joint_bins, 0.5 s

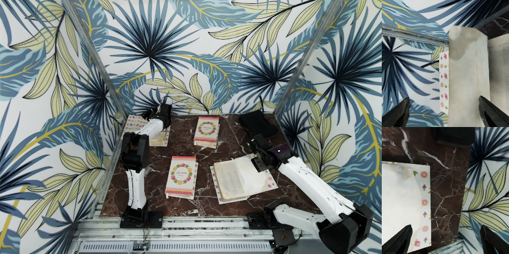R joints 26 62 58 -71 38 3, 227 -312 194, 43 -47 -77, 17 -79 58, 90. L joints -12 119 93 -22 -57 30, 529 338 163, 53 74 -42, -1 -49 -87, 90. Camera -140 45 879, 64 3 -77, 1 -100 -3

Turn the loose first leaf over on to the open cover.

128 128 128 128 128 128 248 154 123 117 157 138 164 249
